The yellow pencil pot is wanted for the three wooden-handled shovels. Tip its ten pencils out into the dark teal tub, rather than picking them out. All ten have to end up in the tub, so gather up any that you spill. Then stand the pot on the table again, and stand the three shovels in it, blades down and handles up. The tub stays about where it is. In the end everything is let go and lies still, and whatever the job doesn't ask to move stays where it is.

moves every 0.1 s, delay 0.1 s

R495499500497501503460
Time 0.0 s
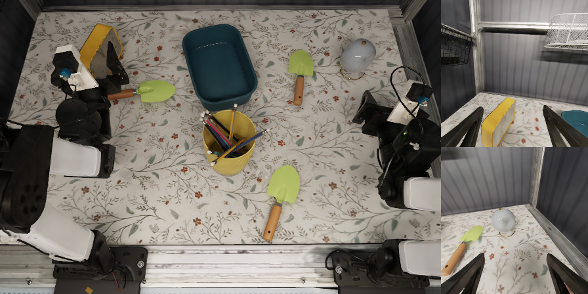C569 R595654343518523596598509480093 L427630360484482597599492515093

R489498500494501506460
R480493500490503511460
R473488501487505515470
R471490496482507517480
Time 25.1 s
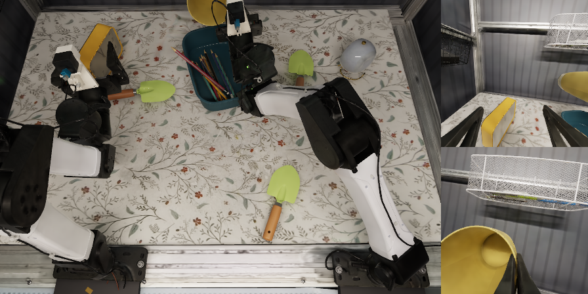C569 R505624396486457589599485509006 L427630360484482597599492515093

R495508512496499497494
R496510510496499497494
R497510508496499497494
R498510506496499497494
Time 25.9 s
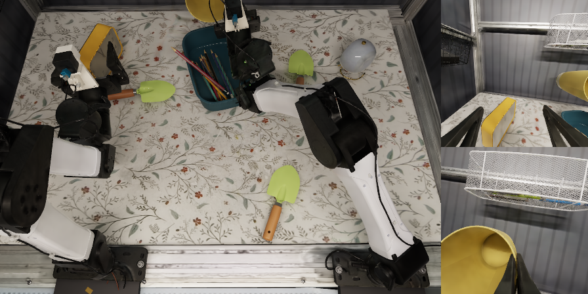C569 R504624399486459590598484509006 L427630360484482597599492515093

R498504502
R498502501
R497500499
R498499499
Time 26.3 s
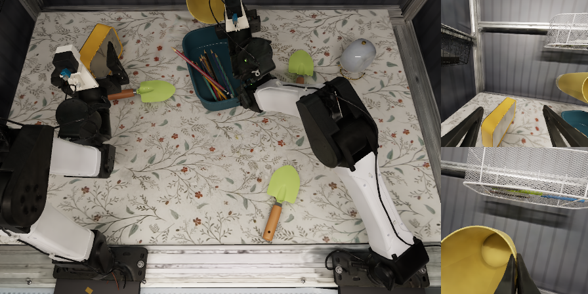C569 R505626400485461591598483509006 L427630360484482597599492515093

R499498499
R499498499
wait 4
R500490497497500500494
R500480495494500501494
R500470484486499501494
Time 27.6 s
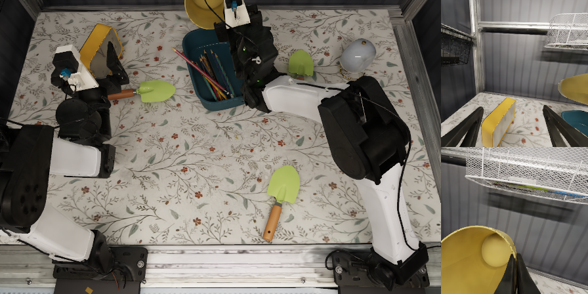C569 R504620393482482597597483515006 L427630360484482597599492515093

R507487460481501501494
R510509461477502497494
R512518461476502495494
R511512455478502496494
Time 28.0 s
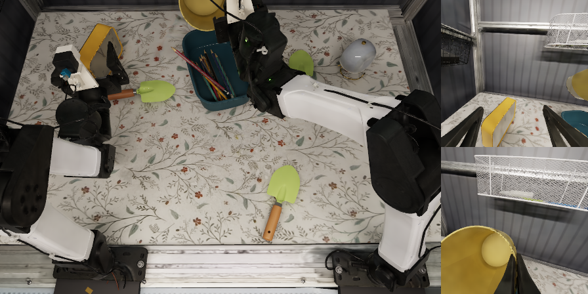C569 R504614380479500598597487521006 L427630360484482597599492515093

R512501451480502498494
R514496451483502499494
R516497450483502499494
R518502449483503499494
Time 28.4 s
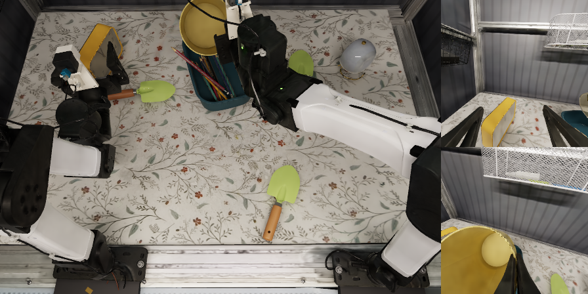C569 R504614369477516596596489525006 L427630360484482597599492515093

R519508452483503497494
R519512451482503496494
R520514449481503496494
R522513452483503496494
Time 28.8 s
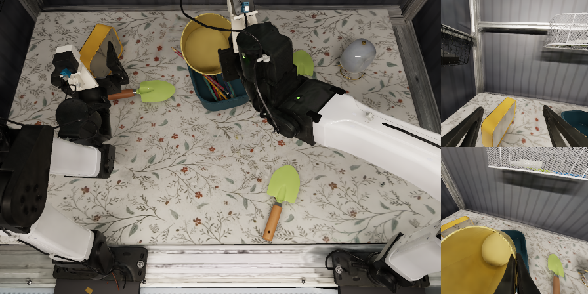C569 R505615356476531592596493528006 L427630360484482597599492515093

R523515450483503495494
R524518449482503495494
R523519452483503494494
R523525452482503494494
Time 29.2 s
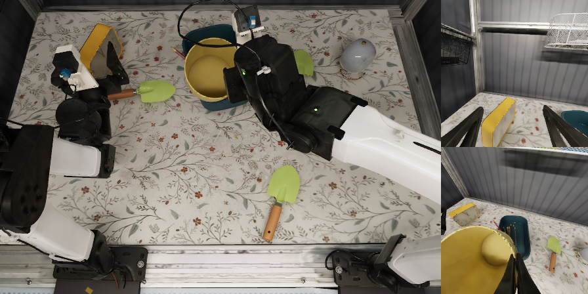C569 R507617343475546585595497530006 L427630360484482597599492515093

R523530452481503493494
R523530455482503493494
R522534460482503492494
R521534466483503492494
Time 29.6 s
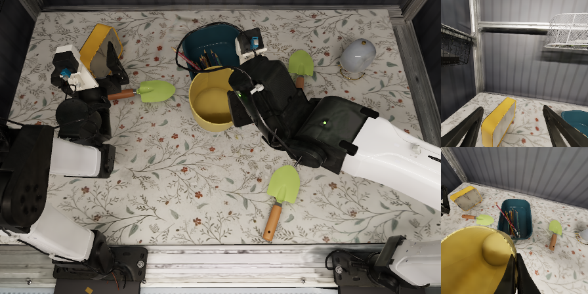C569 R509623331477560577596499530006 L427630360484482597599492515093

R520533471485503492494
R519530474487503493494
R517527477489502493494
R516526480490502492494
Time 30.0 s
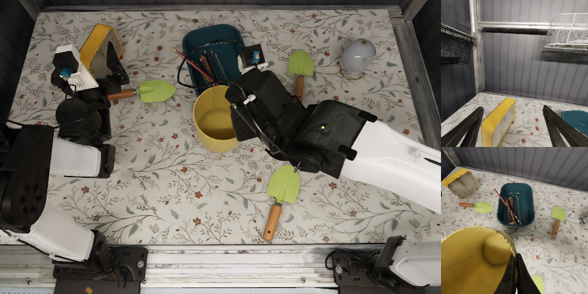C569 R511629326479569569596502528006 L427630360484482597599492515093

R515524484491501492494
R515524486492501492494
R514524487492501491494
R514525488492501491494
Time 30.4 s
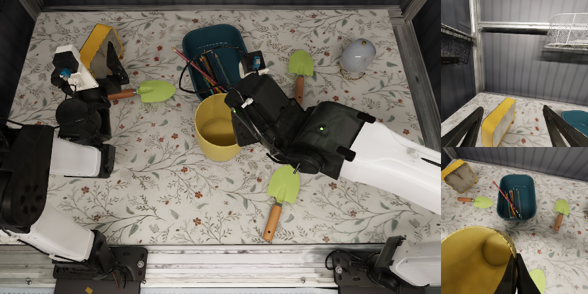C569 R511632323479573565596503527006 L427630360484482597599492515093

R515526488492501490494
R515523489494501491494
R516518490495501491494
R516516491496501492494
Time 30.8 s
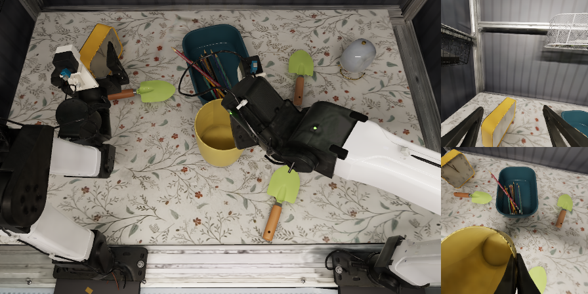C569 R511635322480576562596503527006 L427630360484482597599492515093

R516516491496501492494
R516516491496501492494
R516516491497501491494
R515513492497501492494
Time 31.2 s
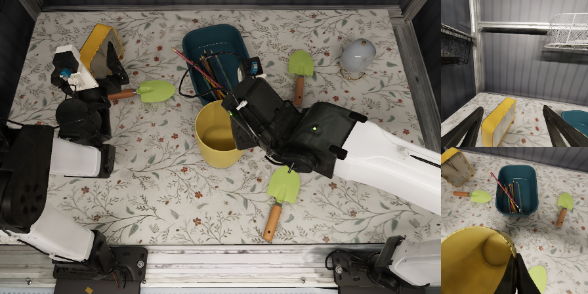C569 R512637322481577561596503527006 L427630360484482597599492515093

R511507495499501494494
R507501498500501496494
R503498500
R501498500
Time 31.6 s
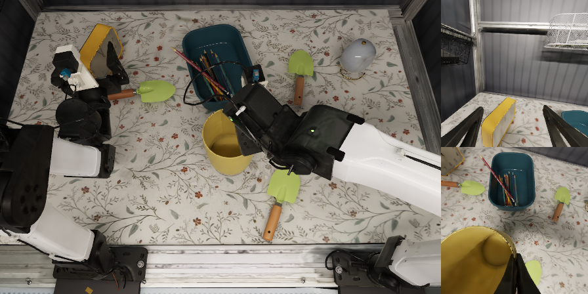C569 R515640320486580559596498526006 L427630360484482597599492515093

R499497501
R499497501
R499497501
R499498501
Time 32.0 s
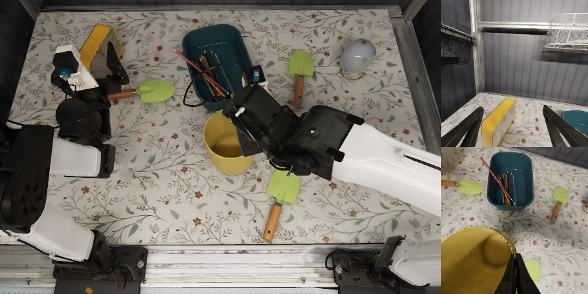C569 R515640320487579559597496526006 L427630360484482597599492515093

R499498501
R499498501
R499498501
R499498501
R499498501
R499498501
R499498501
R499498501
R499498501
R499498501
R499498501
R499500501
R499503501500500502494
R499507501
R499510501
R500512499
R502515498
R502516498499500501494
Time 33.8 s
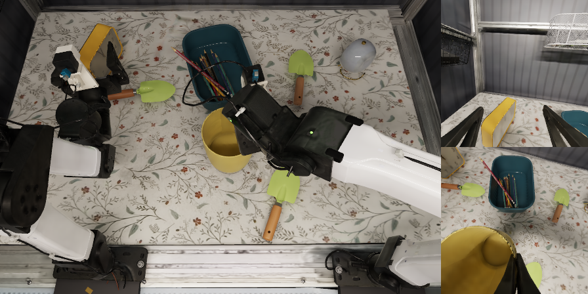C569 R514640321486578560597498526006 L427630360484482597599492515093

R502516498
R501515498
R501512498
R501510498
